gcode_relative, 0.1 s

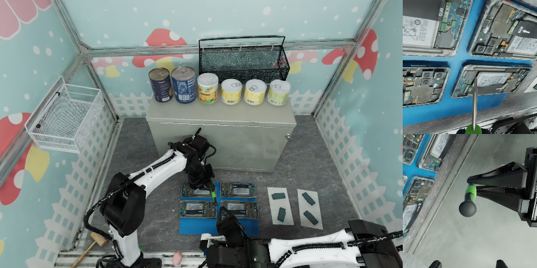R 153 -26 164, 89 20 -40, 27 48 84, 40. L 271 24 114, -16 -47 -87, 31 -86 41, 10. Camera -91 35 908, 62 3 -78, 2 -100 -3

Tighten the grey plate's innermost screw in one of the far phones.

T1 G91 G1 X-0.4 Y1.2 Z-0.2 A-0.6 B-0.3 C0.4 S39.8
T2 G91 G1 X0.3 Y-2.3 Z0.5 A-0.3 B0.3 C0.5 S0.0
